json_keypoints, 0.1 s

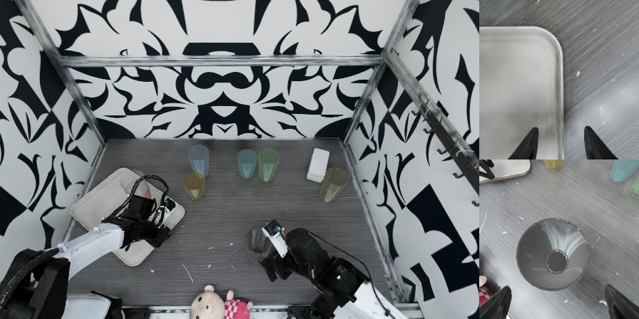R 163 -160 153, 53 47 -71, 66 -75 0, 90. L 270 201 44, 35 -26 -90, -59 -81 0, 45. Camera -110 -50 919, 63 -2 -78, -1 -100 1
{"right": {"points": [100.2, -216.0, 238.1, 126.7, -119.0, 152.6, 199.9, -201.1, 152.8]}, "left": {"points": [227.6, 231.9, 152.3, 250.7, 175.3, 44.2, 288.9, 227.3, 44.4]}}

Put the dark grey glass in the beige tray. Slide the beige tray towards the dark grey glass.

{"right": {"points": [120.4, -195.0, 223.2, 149.1, -95.9, 140.9, 222.3, -178.0, 141.1]}, "left": {"points": [230.2, 229.9, 133.6, 255.5, 173.2, 25.9, 293.3, 225.6, 26.6]}}
